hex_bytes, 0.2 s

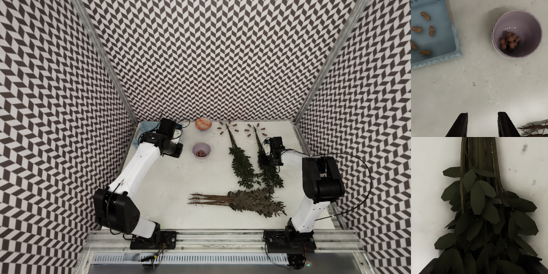R 338 874 512, -3 92 40, 100 0 7, 78. L -159 683 467, 11 89 44, 95 4 -31, 31. Camera 888, -2 78 63, 100 2 0

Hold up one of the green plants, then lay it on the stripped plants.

8008027FC7FE8137FD39A800800800800800800AAF
